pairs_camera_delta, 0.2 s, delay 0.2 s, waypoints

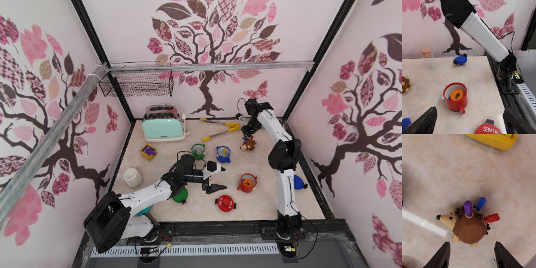R 289 -2 977, 4 48 87, 78 -57 28, 53. L 95 194 709, 98 12 14, 0 79 -62, 76. Camera 879, -1 -65 -76

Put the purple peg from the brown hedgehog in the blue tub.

R: position x=-10 y=-3 z=+10 rotation rx=+0.8 ry=-2.5 rz=+0.2 grip=-1 | L: position x=+0 y=+1 z=+0 rotation rx=+0.0 ry=-0.6 rz=-0.3 grip=+1
